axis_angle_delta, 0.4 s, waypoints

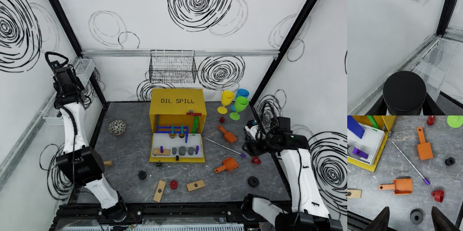R 244 -313 229, 43 16 -89, 35 -94 0, 61. L 481 558 417, 73 62 -29, 64 -76 -2, 45. Camera -119 63 901, 64 -2 -77, -1 -100 1

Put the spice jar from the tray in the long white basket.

right position: 0.0 0.0 0.0; rotation: -0.90 0.16 -0.40 0.1; gripper: 6.0
left position: 0.2 0.1 0.1; rotation: -0.73 -0.67 -0.15 0.5; gripper: 3.4
